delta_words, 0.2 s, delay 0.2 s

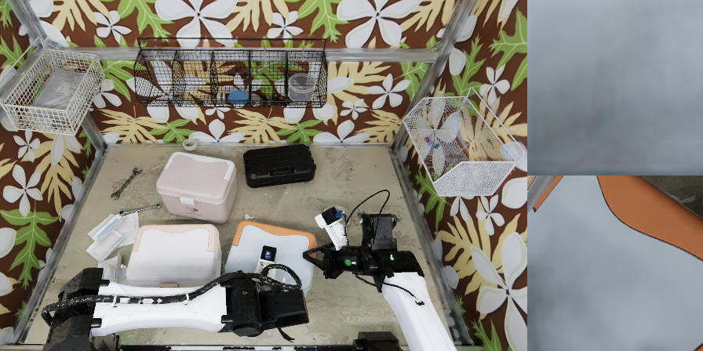R 107 707 316, -79 53 30, 60 57 56, 0. L 1 740 242, 12 84 53, 98 0 -22, 42. Camera 876, 0 78 63, 100 0 0

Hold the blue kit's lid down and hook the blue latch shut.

R right 6 down 14 near 3 tipnear 3 cw 1 tipright 3 L right 1 down 7 away 3 ccw 1 close 11
